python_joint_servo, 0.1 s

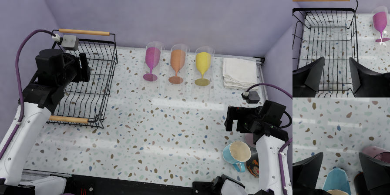R joints -26 68 45 -33 -15 -22, 266 -395 102, 59 -1 -80, 0 -100 1, 86. L joints -10 81 78 -26 -4 -2, 421 245 274, 87 -7 -49, -8 -100 -1, 57. Camera 5 -14 867, 44 1 -90, 1 -100 0
right.servo_j([-0.457, 1.186, 0.790, -0.581, -0.263, -0.376])
right.gripper.move(0.086)
left.servo_j([-0.168, 1.414, 1.356, -0.447, -0.073, -0.033])
left.gripper.move(0.057)

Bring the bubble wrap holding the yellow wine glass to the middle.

right.servo_j([-0.319, 1.120, 0.645, -0.273, -0.174, -0.178])
left.gripper.move(0.056)
